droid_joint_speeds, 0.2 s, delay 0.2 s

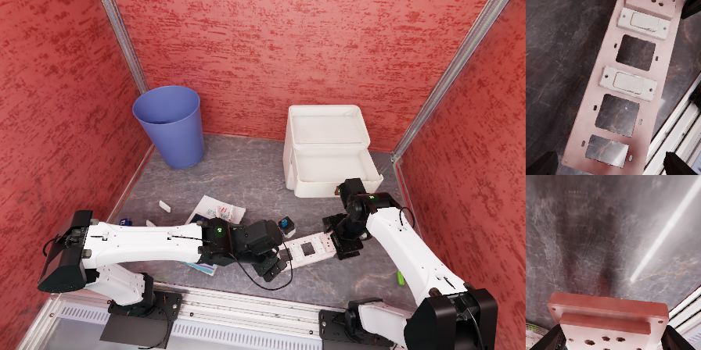R joints 14 72 56 -69 -10 82, 197 -228 132, 4 17 -98, -93 -36 -10, 69. L joints -72 85 63 -33 -7 -21, 136 -56 158, 29 -50 -82, -78 -62 10, 78. Camera -114 -32 821, 62 4 -78, 10 -99 2

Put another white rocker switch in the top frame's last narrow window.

[0.00, 0.00, 0.00, 0.00, 0.00, 0.00, 0.39, -0.07, -0.14, 0.03, -0.55, -0.28, -0.72, 0.11]
